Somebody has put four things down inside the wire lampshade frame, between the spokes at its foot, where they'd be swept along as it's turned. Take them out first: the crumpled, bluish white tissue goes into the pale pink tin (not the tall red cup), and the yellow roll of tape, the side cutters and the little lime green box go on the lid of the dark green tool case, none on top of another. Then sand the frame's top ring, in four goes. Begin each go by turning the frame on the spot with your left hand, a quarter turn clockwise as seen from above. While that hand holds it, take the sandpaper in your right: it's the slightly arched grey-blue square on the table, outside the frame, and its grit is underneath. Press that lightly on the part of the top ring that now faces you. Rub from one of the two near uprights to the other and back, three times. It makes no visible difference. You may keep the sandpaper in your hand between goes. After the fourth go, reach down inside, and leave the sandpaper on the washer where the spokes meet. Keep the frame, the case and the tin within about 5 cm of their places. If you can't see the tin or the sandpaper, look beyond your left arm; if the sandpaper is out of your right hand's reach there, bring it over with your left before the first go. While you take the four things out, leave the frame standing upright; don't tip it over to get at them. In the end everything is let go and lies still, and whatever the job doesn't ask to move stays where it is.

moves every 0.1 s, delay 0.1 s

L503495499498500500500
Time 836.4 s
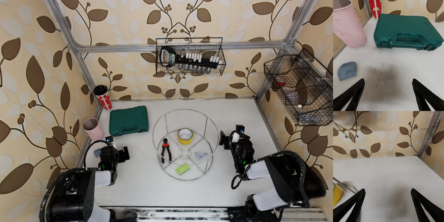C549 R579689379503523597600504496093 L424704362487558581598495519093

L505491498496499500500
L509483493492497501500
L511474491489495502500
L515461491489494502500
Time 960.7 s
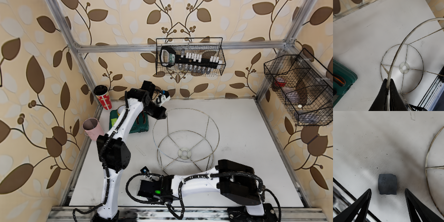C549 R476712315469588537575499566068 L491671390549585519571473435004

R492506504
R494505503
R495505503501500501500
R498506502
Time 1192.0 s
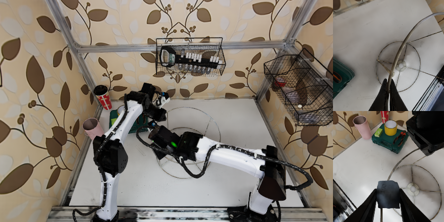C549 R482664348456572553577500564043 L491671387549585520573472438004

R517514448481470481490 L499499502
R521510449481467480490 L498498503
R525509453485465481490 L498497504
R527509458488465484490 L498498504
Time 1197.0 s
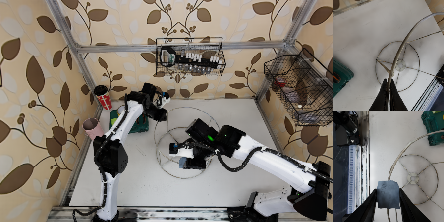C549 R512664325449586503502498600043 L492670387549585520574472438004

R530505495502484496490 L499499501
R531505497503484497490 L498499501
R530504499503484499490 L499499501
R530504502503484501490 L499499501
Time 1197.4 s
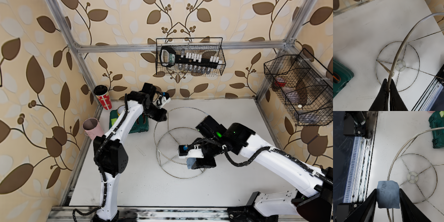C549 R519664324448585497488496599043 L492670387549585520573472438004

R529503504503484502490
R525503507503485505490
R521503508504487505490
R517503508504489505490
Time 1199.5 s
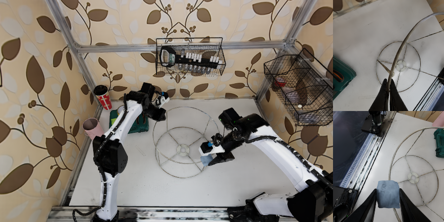C549 R534665327439577483468495595043 L490670388548585522574474438004

R500502508504501499490 L504500498
R500502507503501499490 L504500497
R500502507503501499490 L503500498
R500502507503501499490 L502501498
R500502507503501499490 L502500498
R500502507503501500490 L502501498
R500502507503501500490 L501501498
R500501506503501500490 L501501498
R500502506 L501501498
R500502506503501500490 L501501498
R500502506 L501501498
R500502506 L501501498
R500501506 L501501498
R500502506 L501501498
R500502506 L501501498
R500502506 L501501498
R501491507
R501481507503501500490
R505480511505498503490 L501501498499500500540
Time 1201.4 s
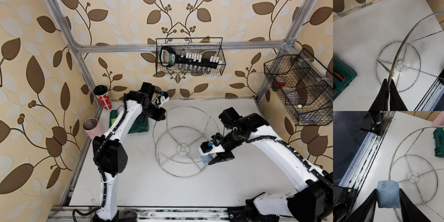C549 R535664329440579485468494595043 L490670388548585522574474438004

R507481509505495509490 L500501499499499500540
R508484503503492513490 L498501500499497501540
R505483499502489515490 L497500501499497502526
R501479498503487518490 L491493503500488502523
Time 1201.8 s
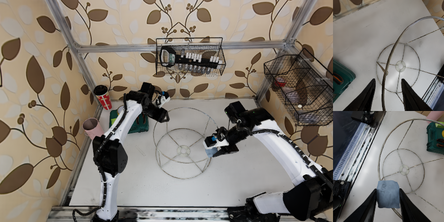C549 R541663337442581492469487594043 L491670387550584521572473436055

R498476498503486520490 L485485506501480502511
R493477493501489519490 L479482499501473502500
R488479489500491517490 L476473493504469501500
R484480486499494515490 L474472487506467500500
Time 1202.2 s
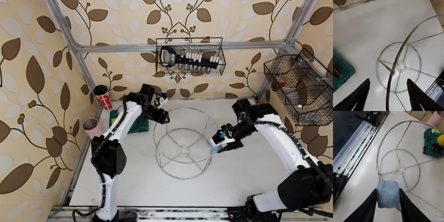C549 R545662340438578491462481590043 L488671386545586523580472447072

R484480487498496514490 L475474486507465500500
R485481487497497513490 L477481486507464500500
R485481488496498512490 L477488485505464501500
R486482489497498511490 L478491482505463501500
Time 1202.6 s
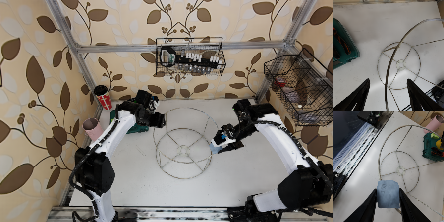C549 R545662339436576489460479589043 L482668377536586536592474470072

R488484492498499510490 L478490480505463501500
R490487494499499509490 L479489478506462501500
R492490496499500507490 L480488477507462500500
R494494498500500504490 L482489476507461500500
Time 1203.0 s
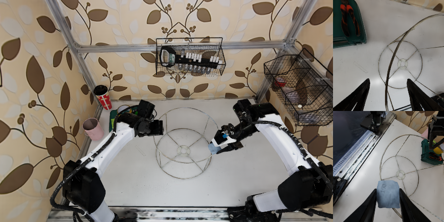C549 R542658337432572487460478589043 L479669366523587543597476496072

R497497499 L483490476506461500500
L486491477506461500500
L486494475506461501500
R501501502 L486498474505461501500
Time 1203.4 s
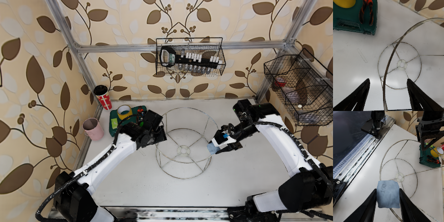C549 R541657337429570486460477589043 L480668357511586550594475522072

R501501502 L486500473505461501500
R501501502 L487500474505461501489
R501501502 L488501474505461502489
R501501502 L491502477504464503485
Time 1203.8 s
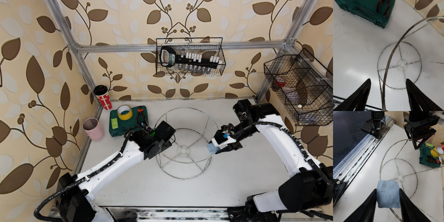C549 R541657337429570486460477589043 L483669347498586551584474547065

R501501502 L492501484504468503491
R501501502 L492498489505472503495
R501501501 L488494495506478504500
L490493498506484504493
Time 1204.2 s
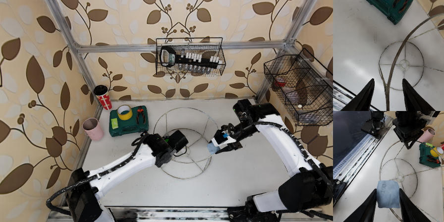C549 R541657337429570487461477589043 L486672340487587548571474566053

L492493500505489505493
L495493501505492505500
L497493501505494505500
L496493501505494505500
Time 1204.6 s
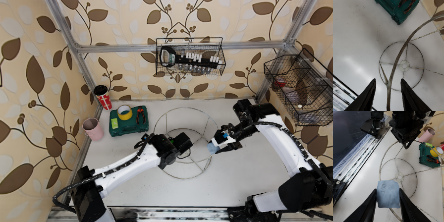C549 R541657337429570487461477589043 L488673339484587547566474571047

L496493501504494506500
L496493502504495506500
L493493503505495506500
L490493503505495506500
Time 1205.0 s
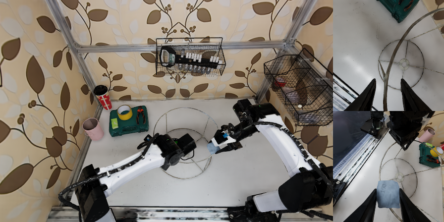C549 R541657337429570487461477589043 L491673338483587546565475572047

L488492504505495505500
L488492505505496505500
L489492505505496505500
L489492505505496505500
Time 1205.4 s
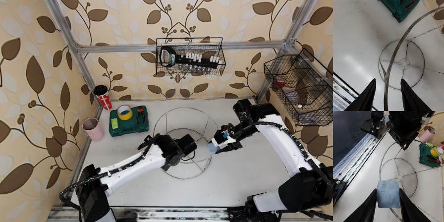C549 R541657337430570487461477589043 L491674337482587546564475572047

L490492505505497505500
L492494504504498504500
L495497503503498503500
L497498502
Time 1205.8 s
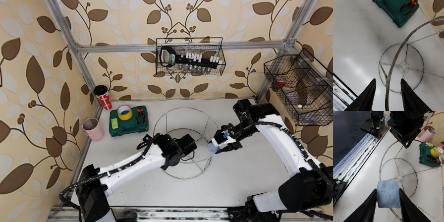C549 R541657337430570487461477589043 L488672338478585549563475573047

hold
hold
hold
hold
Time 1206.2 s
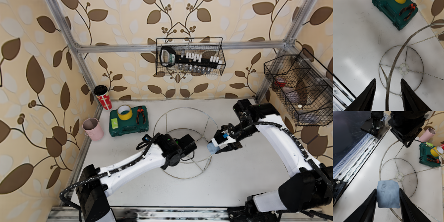C549 R541657337430570487461477589043 L488671339476584550563474573047

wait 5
L503502497499500500475
L505504494499499500475
L505504494499499500465
L502503495499499500477
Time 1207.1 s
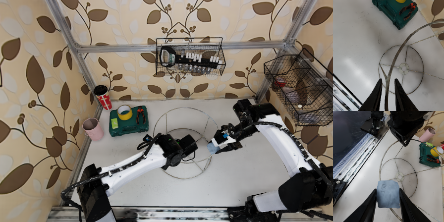C549 R541657337430570487461477589043 L489672338476584549563475573015

L500501497500499499493
L499501498
L499501498
L499501498
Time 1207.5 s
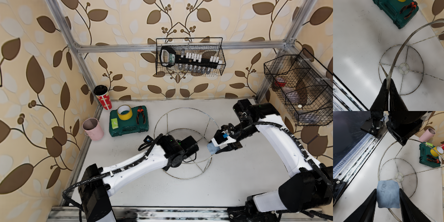C549 R541657337430570487461477589043 L489672338476584549562474574003

L502500503499508500497
L506499509498517500497
L501498514498524500497
L494497518498529500497
L490497521499531500497
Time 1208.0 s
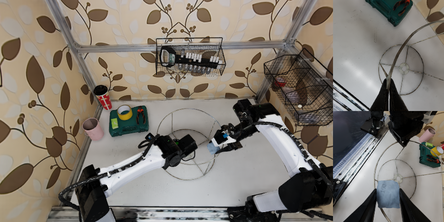C549 R541657337430570487461477589043 L490672340483584552571474566003

L491497523499534500497
L496497525499535499497
L499498526500536498497
L501498525500537498497
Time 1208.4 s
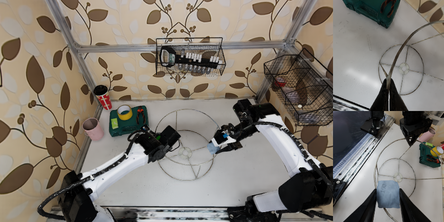C549 R541657337430570487461477589043 L483672348495585553585476547003

L503499524500537498497
L506499524500536498497
L508499524500536497497
L510500525500535497497
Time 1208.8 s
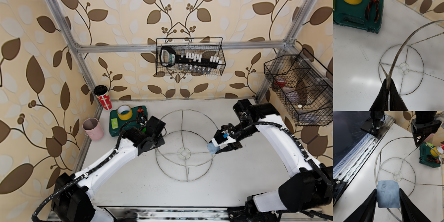C549 R541657337430570487461477589043 L479671356509585552594476523004

L512499527500535497497
L514499526500534497497
L515499525500534497497
L516499524500533497497
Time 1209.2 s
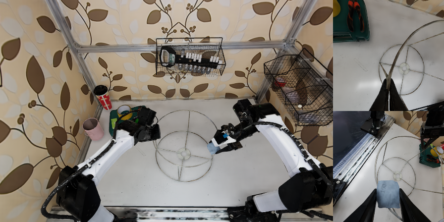C549 R541657337430570487461477589043 L479671366523585547597476497004

L516499523500533498497
L516499521499532498497
L516499519499532498497
L517500517498532497497
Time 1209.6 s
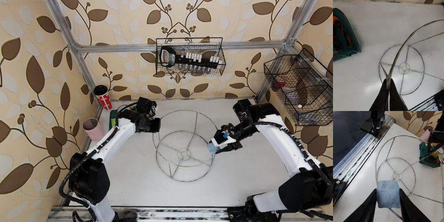C549 R541657337430570487461477589043 L482671375534586539593476472004

L518500516498531497497
L519501514497530497497
L518501511497527497497
L514502505497522497497
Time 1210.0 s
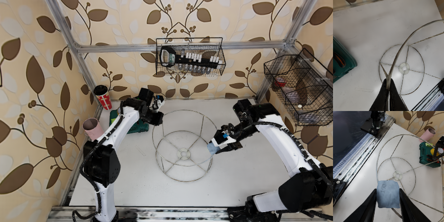C549 R541657337430570487461477589043 L488671385544586526581475447004

L509501502498515497497
L506500502498510498497
L505500505499507498497
L505500507500506497497
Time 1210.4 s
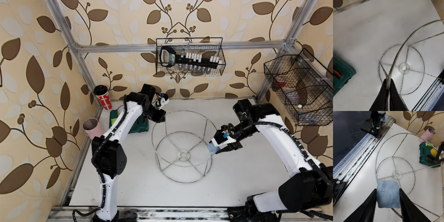C549 R541657337430570487461477589043 L490671386546586521575475439004

L504500507500505497497
L504500508500504497497
L504500509501504497497
L504500508501503497497
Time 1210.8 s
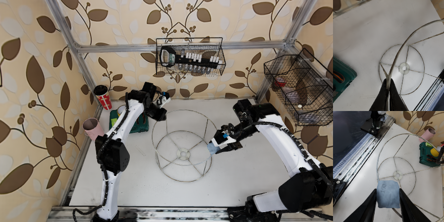C549 R541657337430570487461477589043 L491671388547586520573475437004

L503500505501503497497
L502500504500502497497
L501500504500502497497
L502500504500502497497
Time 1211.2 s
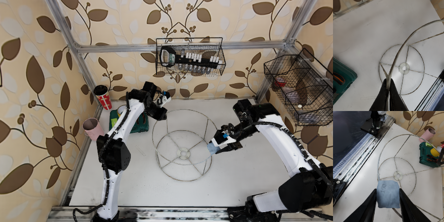C549 R541657337430570487461477589043 L491671389547586520573475436004

L501500503501502497497
L501500503500502497497
L501499502
L502499502
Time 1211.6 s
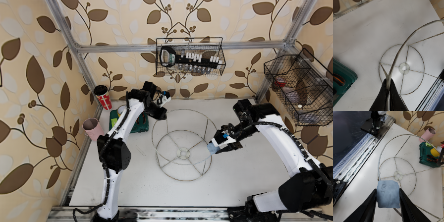C549 R541657337430570487461477589043 L491672390548586519572475435004

L502498500
L502497500
L502497500
L502497500
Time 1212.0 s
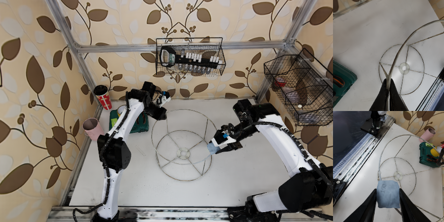C549 R541657337430570487461477589043 L491672390549585518571474435004

L502497500
L502497500
L502497500
L502497500
L502498500
L502499500
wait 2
R492502494497503499490
R485503488494506498490
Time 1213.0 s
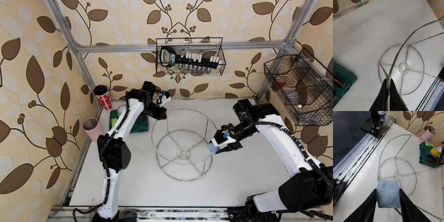C549 R541657337430570487461478589043 L491672390549585519571473435004

R476504482492510497490
R474503483491512496490
R479503490493513496490
R483503496493513496490
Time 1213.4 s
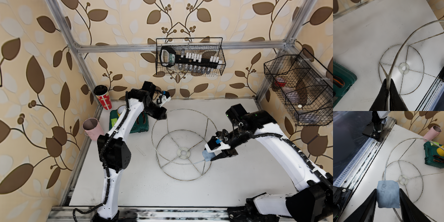C549 R534658329431571485464485592043 L491672390549585519571473435004

R485504499494513496490
R487503499495510497490
R491505502497508498490
R495507505499506499490
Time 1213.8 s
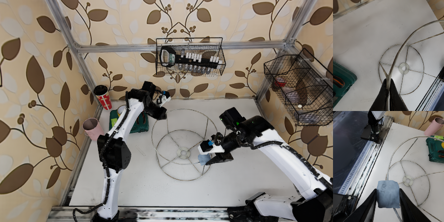C549 R530659326432572486472493596043 L491672390549585519571473435004

R497507506500504499490
R497507506
R497506505
R497507504
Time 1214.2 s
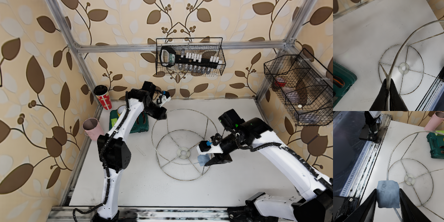C549 R530662326433573486476496597043 L491672390549585519571473435004

R497507504
R497507504
R497505504
R497503504
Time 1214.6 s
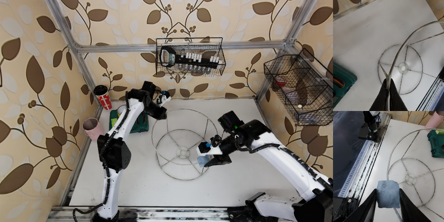C549 R530664326433573487476496597043 L491671390549585519571474434004

R497501504
R497501504 L499501498
R498500503 L499501498
R499500502 L499501498
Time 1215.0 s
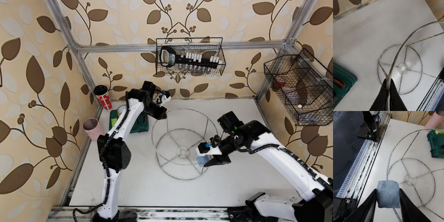C549 R530665326433573488476494597043 L491671391550585519570474434003

L499501498
hold
L499501498
L499501498
L499501499
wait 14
R492502502498508499490
R483505504495516499490
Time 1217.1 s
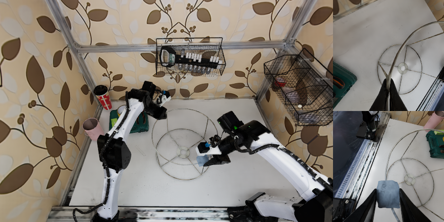C549 R529665327433573489477494597043 L492671390550585519570473434003

R474504503495521500490
R470501504496524502490
R467499504497523504490 L500501500499497501497
R466497506498523506490 L500501500499496501497
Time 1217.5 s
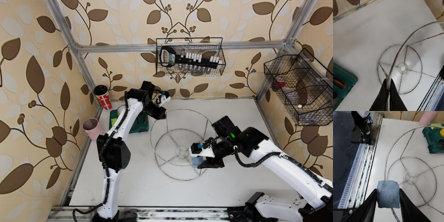C549 R523665325433574496492497600043 L491671390551584518568474432003

R464496509499522508490 L501501501499495501497
R463495510500522508490 L501501501499495500497
R462494512501522508490 L501500500499495500497
R462493514502522508490 L501500499498496500497
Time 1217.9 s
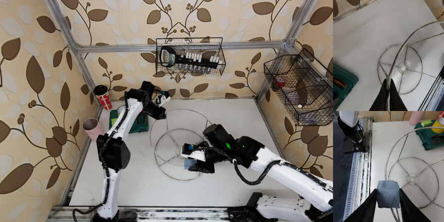C549 R515665323432573507509499600043 L490671391550584519569474432004

R462494517502522507490 L501500500499497500497
R462494519502522507490 L501500499499497500497
R459490521503521507490 L501500499498497500497
R457488523503520508490 L501500498498497500497
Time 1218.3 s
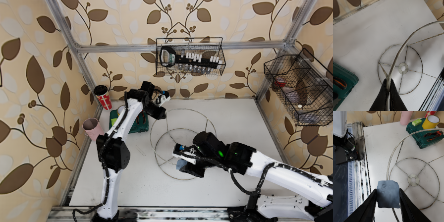C549 R507665323435574519526499597043 L490671391550584520569475432004

R457486527503521509490 L502499497497496500497
R457485530504521509490 L504500496496496499496
R458485534504523510490 L506499494495496498495
R462489535503524508490 L507499493496498498496
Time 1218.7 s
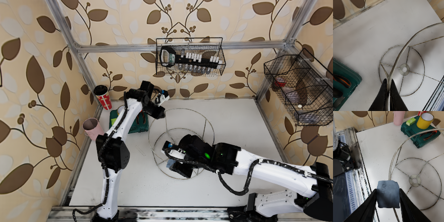C549 R497665325438574526539501592043 L489671393549585522571477433005

R470489536502525506490 L506499493496499498496
R472491537502525505490 L505499493497501499497
R475493538501524504490 L504499493498502499497
R478493538501524504490 L503499494500504499497
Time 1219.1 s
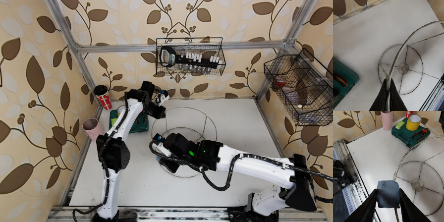C549 R488664332443574536556503583043 L490672392548585522574474438004

R486494531502519503490 L503499495500505499497
R490496529502517502490 L501498496501506500497
R493496528501516502490 L499498497501505500497
R491497530501515501490 L499498498502505500497
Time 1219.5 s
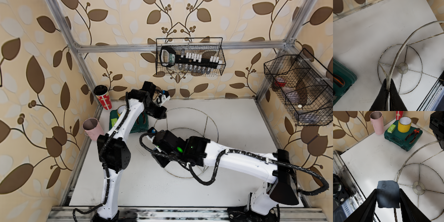C549 R482663338447573543567505574043 L491672391549585521574473438003

R494499525502513501490 L499498499502504500497
R496499523502511501490 L499498501502502500497
R498498522503509501490 L498498501
R498498524503509501490 L498499501
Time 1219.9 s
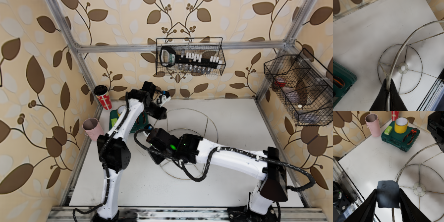C549 R478663341450574545572507569043 L491672391549585520571474435003

R498498524503508501490 L498499502
R499500519502506500490 L498498502
R501502514501504499490 L498498503
R502503511501503498490 L498498503
